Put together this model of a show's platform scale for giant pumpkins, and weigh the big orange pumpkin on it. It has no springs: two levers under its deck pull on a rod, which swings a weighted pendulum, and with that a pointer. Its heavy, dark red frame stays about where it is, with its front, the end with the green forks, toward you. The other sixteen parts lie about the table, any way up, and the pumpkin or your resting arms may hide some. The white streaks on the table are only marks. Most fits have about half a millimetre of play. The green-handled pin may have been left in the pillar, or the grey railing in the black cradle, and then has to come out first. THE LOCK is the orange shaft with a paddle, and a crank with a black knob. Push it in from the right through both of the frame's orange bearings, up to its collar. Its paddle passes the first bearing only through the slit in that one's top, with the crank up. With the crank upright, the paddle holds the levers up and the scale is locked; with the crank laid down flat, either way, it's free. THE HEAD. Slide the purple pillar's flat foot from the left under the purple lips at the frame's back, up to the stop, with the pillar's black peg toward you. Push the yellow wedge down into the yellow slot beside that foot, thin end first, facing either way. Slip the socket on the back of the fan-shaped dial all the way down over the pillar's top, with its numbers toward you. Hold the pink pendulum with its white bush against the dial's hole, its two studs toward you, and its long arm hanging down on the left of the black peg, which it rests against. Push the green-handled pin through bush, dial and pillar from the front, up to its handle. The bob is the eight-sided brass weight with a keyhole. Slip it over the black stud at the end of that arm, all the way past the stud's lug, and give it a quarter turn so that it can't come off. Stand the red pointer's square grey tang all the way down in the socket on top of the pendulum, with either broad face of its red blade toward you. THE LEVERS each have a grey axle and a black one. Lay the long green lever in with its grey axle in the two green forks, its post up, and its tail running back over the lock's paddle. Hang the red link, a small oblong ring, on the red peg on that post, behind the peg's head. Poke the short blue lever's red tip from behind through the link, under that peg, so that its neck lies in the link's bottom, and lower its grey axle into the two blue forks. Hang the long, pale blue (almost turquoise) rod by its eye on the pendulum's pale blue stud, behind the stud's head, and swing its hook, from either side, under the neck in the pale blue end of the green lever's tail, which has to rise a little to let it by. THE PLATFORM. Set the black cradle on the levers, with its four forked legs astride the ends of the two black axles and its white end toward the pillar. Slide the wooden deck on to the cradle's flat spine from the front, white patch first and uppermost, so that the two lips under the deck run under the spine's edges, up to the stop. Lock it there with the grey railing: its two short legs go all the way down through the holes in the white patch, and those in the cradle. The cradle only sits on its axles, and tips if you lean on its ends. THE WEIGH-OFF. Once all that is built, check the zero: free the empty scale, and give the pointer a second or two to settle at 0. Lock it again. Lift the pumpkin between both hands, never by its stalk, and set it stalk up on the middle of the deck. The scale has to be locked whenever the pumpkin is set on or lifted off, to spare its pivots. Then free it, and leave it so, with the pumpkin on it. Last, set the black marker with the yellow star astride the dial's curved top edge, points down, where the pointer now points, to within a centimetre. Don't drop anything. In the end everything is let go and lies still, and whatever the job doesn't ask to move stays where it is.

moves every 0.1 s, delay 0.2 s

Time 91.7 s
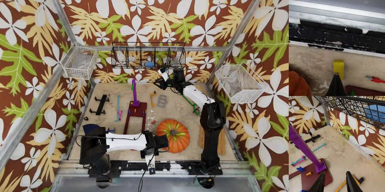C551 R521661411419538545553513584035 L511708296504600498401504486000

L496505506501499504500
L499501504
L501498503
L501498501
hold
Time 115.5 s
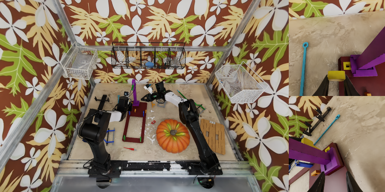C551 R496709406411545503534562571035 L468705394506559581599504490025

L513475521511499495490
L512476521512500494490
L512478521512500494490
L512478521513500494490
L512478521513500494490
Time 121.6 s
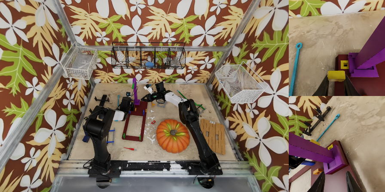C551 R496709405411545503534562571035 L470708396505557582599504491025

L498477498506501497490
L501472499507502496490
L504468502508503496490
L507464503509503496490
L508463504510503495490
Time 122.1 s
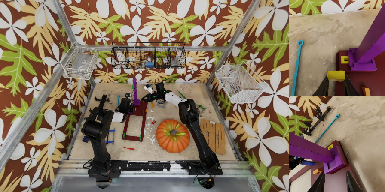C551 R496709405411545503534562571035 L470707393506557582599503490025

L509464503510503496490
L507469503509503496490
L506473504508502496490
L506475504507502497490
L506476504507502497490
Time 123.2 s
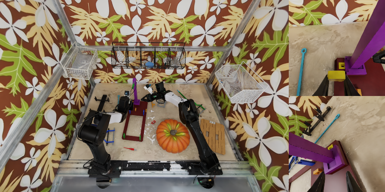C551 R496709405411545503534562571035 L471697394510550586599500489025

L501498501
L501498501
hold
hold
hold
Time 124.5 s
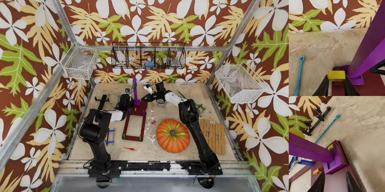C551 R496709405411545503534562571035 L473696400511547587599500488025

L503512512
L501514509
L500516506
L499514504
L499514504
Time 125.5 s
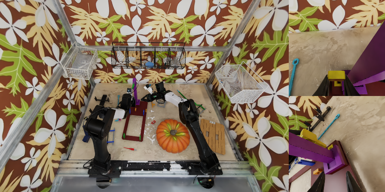C551 R496709405411545503534562571035 L475699403511547588599500487025

L498513501
L498513501
L498511500
L498506501
hold
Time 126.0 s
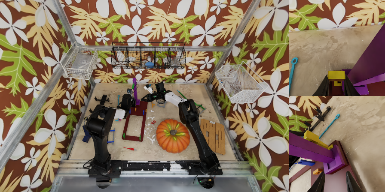C551 R496709405411545503534562571035 L475702403511548587599500488025

hold
hold
hold
hold
hold
hold
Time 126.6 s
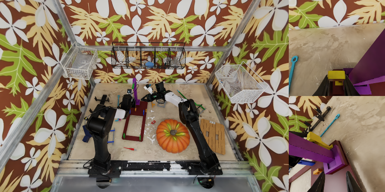C551 R496709405411545503534562571035 L474702403510549587599501488025

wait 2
L498502500
L496503500500500499490
L496504500500500498490
L498503500500501497490
L498503499500501496490
L498504499500501496490
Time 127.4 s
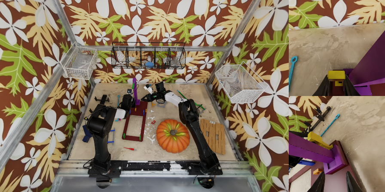C551 R496709405411545503534562571035 L474703404510548587599501488025

L499504498500501496490
L499505497499500497490
L499504497499500497490
L498504497
L498504497
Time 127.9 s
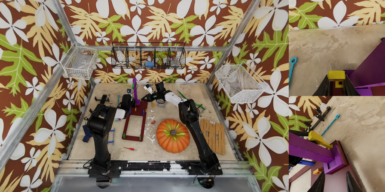C551 R496709405411545503534562571035 L474703404511548587599499488025

L498504497
L498504497
L499504496
L500503497
hold
hold
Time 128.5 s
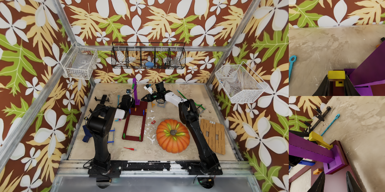C551 R496709405411545503534562571035 L474704403512548587599497488025

hold
L502500499
L504500499500501501490
L504500499
L503500499
L503500499
L503500499
L503500499
L503500499
L503500499
L503500499
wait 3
L500501500
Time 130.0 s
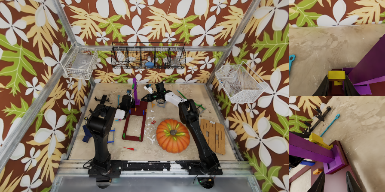C551 R496709405411545503534562571035 L474704403512548587599497488025

L500502500
L500504500499501501490
L500505500
L500506500
L500508500
L500507500
L500505500
L500505500
L500505500
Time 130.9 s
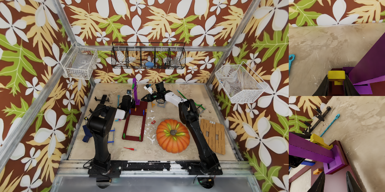C551 R496709405411545503534562571035 L474705403512549587599498488025

L500505500
L500504500
L499504500
L499504500
L500504500
L500504500
L499504500
L499504500
L499504500
L498501501
L496498502
L496499502
L496500502
L498501501
L498502500
L500502500
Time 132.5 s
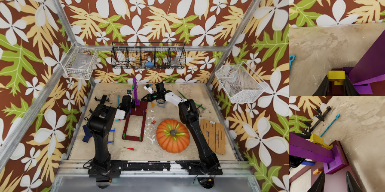C551 R496709405411545503534562571035 L474705403512548587599498487025

L501503500
L501503500
L500503500
L499503499
L499503499
L499503499
L499504499
L499504499
L500505500
L500505500
L500505500
L500505500
L499505500
L499505500
L500505500
L500505500
L499505500
L499505500
L500505500
L500505500
L499505500
L499505500
L498502501
L495499502499499500490
L495499502
L496500501
L497501501
L497502500
L499502500
L501503500
L501503500
L500503499
L499503499
L499503498
L499503499
L500504499
L500505499
L500505500
L500505500
L500505499
L500505500
L500505499
L500505499
L500505500
L500505500
L500505500
L500505499
L500505499
L500505499
L500505499
L500505499
L498502501
L495499502
L495499502
L495500501
L496501501
L496502500
L498502501
L500503501
L501503500
L501503499
L498503499
L498503498
L499503498
L499504499
L499505499
L499505500
L499505500
L499505499
L499505499
L499505499
L499505499
L499505499
L499505499
L499505499
L499505499
L499505500
L499505499
L499505499
L499505499
L500502500
L500500500499500501490
L500498500
L500495500
L500496500
L500496500
L500496500
L500496500
L500496501
L500496500
L500496500
L500496500
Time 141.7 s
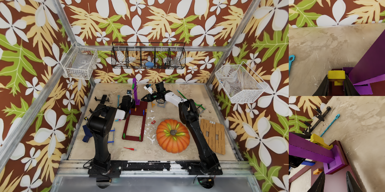C551 R496709405411545503534562571035 L474705403512548587599498487025

L500496500
L500496500
L500496500
L500496500
L500496500
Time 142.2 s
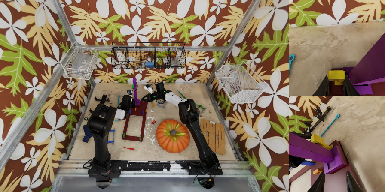C551 R496709405411545503534562571035 L474705403512549586599499487025

L500496500
L500496500
L500496500
L500497500
L500498500
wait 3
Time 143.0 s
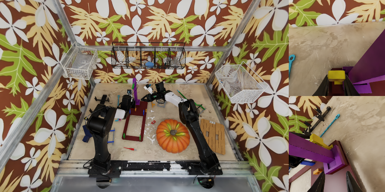C551 R496709405411545503534562571035 L474704403512550586599499487025

hold
L499498501
L500498501
L500498501
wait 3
L500499501501499500490
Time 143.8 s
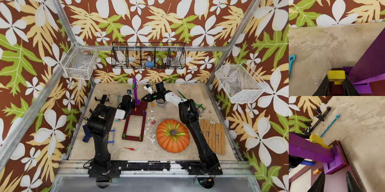C551 R496709405411545503534562571035 L474704403512549586599499487025

hold
L498500501
L496501501
L496502500
L496502500
L497502500
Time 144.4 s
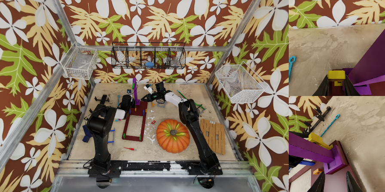C551 R496709405411545503534562571035 L474703403512548587599499487025

L497502500
L497502500
L498502500
L498502500
L498502500
L498502500
L499502500
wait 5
L502503499
L504504498
L504505498
L503506499
L501506500
L502507500
L502508500
L502509500
L501510499
L501510499
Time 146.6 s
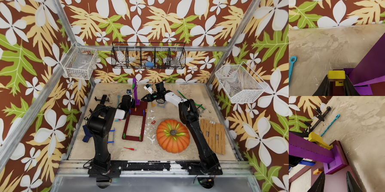C551 R496709405411545503534562571035 L474703403512547587599499487025

L502509499
L502508500
L502508500
L501507499
L501505499
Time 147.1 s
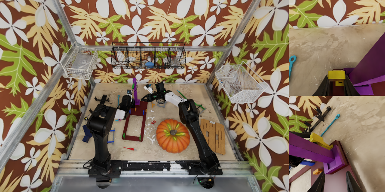C551 R496709405411545503534562571035 L474705403512547587599499487025

L501505499
L501505500
L501505500
L501505500
L501505500
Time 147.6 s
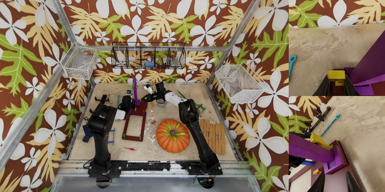C551 R496709405411545503534562571035 L474705403511547588599500488025

L501505500
L501505500
L501505500
L501505500
L501502500
L501499500499500499490
L502499500
L502500499
L502501499
L502502499
L499503499
L497503498
L497503499
L498503500
L502503500
L504503500
L501503500
L498504501
L498505500
L498506500
L499506500
L499506500
L500505500
L500505500
L500506500
L499505500
L499505500
L499505500
L499506500
L500506500
L499505500
L499505500
L500506500
L500502500
L500499500
L501500500
L503500499
L503501499
L502502499
L499502498
L496503498
L496503499
L497503500
L502503500
L503503500
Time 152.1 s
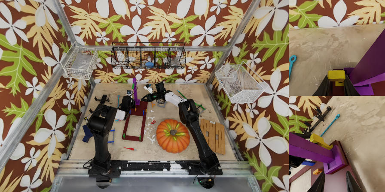C551 R496709405411545503534562571035 L474705403511546588599499488025

L501503500
L497504501
L497505501
L498505500
L499506500
L499505500
L499505500
L499506500
L499506500
L499505500
L499505500
L499506500
L499506500
L499505500
L498505500
L499505500
L499505500
L499502500
L499499500
L501499500
L503500499
L503501499
L502502498
L498502498
L495503498
L496503499
L498503500
L500503500
L503503501
L500503501
L497504501
L496504501
L498505500
L498505500
L498505500
L498506500
L498505500
L498505500
L498505500
L498505500
L498505500
L498505500
L498505500
L498505500
L498505500
L498505500
L497503500
L498500501499500500490
L497498501
L497496502
L497496502
L497496501
L497496501
L497496501
L497496501
L497496502
L497496501
L497496501
L497496501
L497496501
L497496501
L497496501
L497496501
L498496501
L498496501
L498496501
L499496500
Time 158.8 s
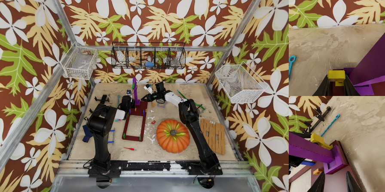C551 R496709405411545503534562571035 L474705403512547587599499487025

L499497500
L499496501
L499496501
L500495501
L501496500
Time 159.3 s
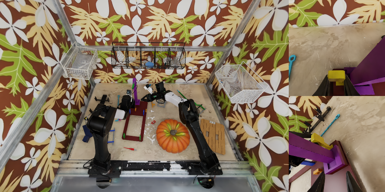C551 R496709405411545503534562571035 L474705403512548587599499487025

L503496500
L503496499
L503496499502500500490
L503497499
L502497499
L502497499
L502497499
L502497499
L501497500
L501497500
L501497500
L501497500
L501498500
L503499500
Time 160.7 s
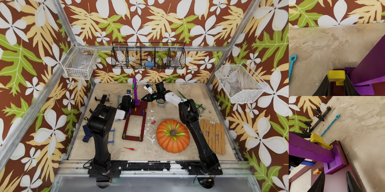C551 R496709405411545503534562571035 L473704403510547587599500489025

L503500500
L503500500
L503500500
L503501499
L503501499
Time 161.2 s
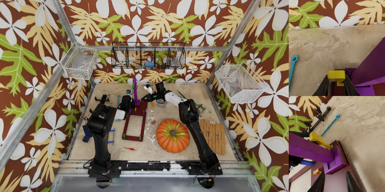C551 R496709405411545503534562571035 L473704403510547588599500489025

L503501499
L502501499
hold
L501500500
L501500500500501499490
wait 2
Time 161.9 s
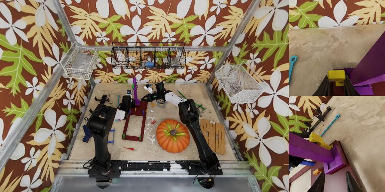C551 R496709405411545503534562571035 L474704403511547588599499488025

hold
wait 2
L499501500
L499503500
L499504500
L499506500
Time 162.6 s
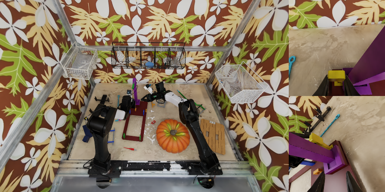C551 R496709405411545503534562571035 L474704403512546588599499487025

L499507500
L500508500
L500509500
L500509501
L499509501
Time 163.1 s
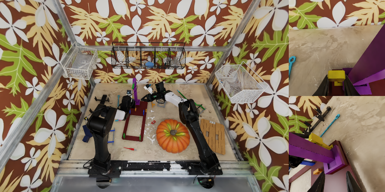C551 R496709405411545503534562571035 L474704403512546588599498487025

L499509501
L499509501
L500509501
L500509500
L500508500
L499506500
L500505500
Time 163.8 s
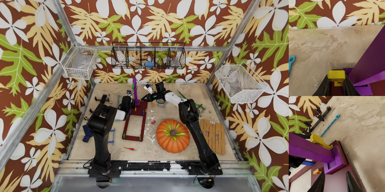C551 R496709405411545503534562571035 L474705403512545588599498487025

L500505500
L500504500
L500504500
L500504500
L500504500
L500504500
L500504500
L500504500
L500504500
L499502500
L497499501499499500490
L497499500
L497500500
L497501500
L497502499
L497502500
L497503500
L500503499
L502503499
L502503498
L500503498
L499503499
L497504500
L497505500
L498506500
L499506499
L499506499
L499506499
L499506499
L499506499
L499506499
L499506499
L499506499
L499506499
L499506499
L499506499
L499506499
L498506499
L498502500
L498499500
L497499500
L497500500
L497501499
L497502499
L497503500
L497503501
L500503500
L502503498499501501490
L502503498
L501503497
L498503498
L496504500499499501490
L497505500
L499506499
L499506499
L499506499
L499506499
L499506499
L499506499
L499506499
L499505499
L499506499
L499506499
L499506499
L499506499
L499506499
L499506499
L498502500
L498499500
L497499500
L497500499
L497501499
L496502499
L496502500
L496503501
L499503500
L502503499500500501490
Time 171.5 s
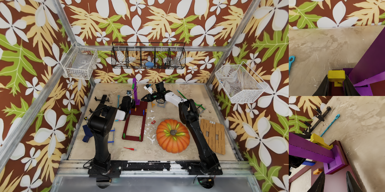C551 R496709405411545503534562571035 L474705403512545589599498487025

L502503497
L501503497
L498503498
L497504500
L497505500
L498505500
L498505500
L498505500
L498505500
L498505499
L498505499
L498505499
L498505499
L498505500
L498505500
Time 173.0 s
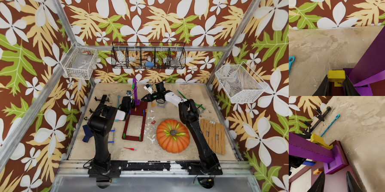C551 R496709405411545503534562571035 L474705403512544589599498488025

L498505500
L498505499
L498505499
L498505499
L498504499
L498503500
L500502499
L502501499
L502501498
L501502498
L500502498
L500502498
L500502498
L501502498
L500502498
L500502498
L500502498
L500502498
L500502498
L500502498
L500502498
L500502499
L500502499
L498502499
L496502499
L496502499
L496502498
L497502498
L497502498
L496502499
L496502499
L498502498
L498501499
L499501499
L499501499
L499501499
